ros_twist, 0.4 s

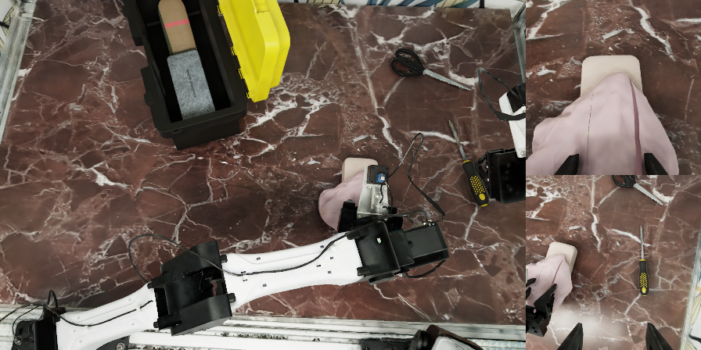R 282 -362 250, 48 11 -87, 23 -97 0, 52. L 264 -204 56, 69 -4 -72, -6 -100 0, 47. Camera 18 -37 891, 34 2 -94, 5 -100 -1

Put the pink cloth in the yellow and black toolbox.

right_twist: {linear: {x: 0.000, y: 0.000, z: 0.000}, angular: {x: 0.00, y: 0.00, z: 0.00}}
right_gripper: {position: 0.052}
left_twist: {linear: {x: 0.002, y: 0.000, z: 0.000}, angular: {x: 0.00, y: 0.00, z: -0.01}}
left_gripper: {position: 0.026}
